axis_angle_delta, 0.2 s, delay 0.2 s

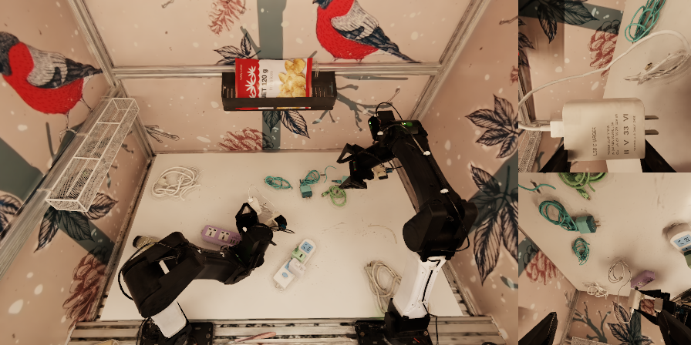R 414 -200 240, 18 50 -85, -98 9 -15, 93. L 336 106 136, 97 10 -23, -21 -20 -96, 58. Camera -119 68 882, 64 0 -77, -1 -100 -1

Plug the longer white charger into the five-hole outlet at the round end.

right position: -2.9 4.5 0.0; rotation: 0.08 0.28 0.96 5.9
left position: 1.8 -12.0 4.4; rotation: 0.61 -0.50 -0.62 28.3; gripper: 1.6
